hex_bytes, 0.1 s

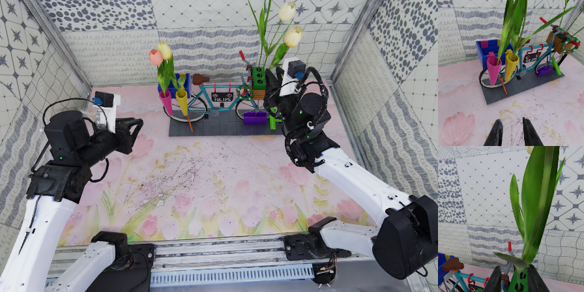R 144 481 520, -28 -15 95, 96 3 28, 22. L -227 538 394, 43 38 82, 90 -16 -40, 18. Camera 858, -1 86 51, 100 1 0

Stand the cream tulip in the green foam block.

8028027E1800800800C0B800800800800800800C86
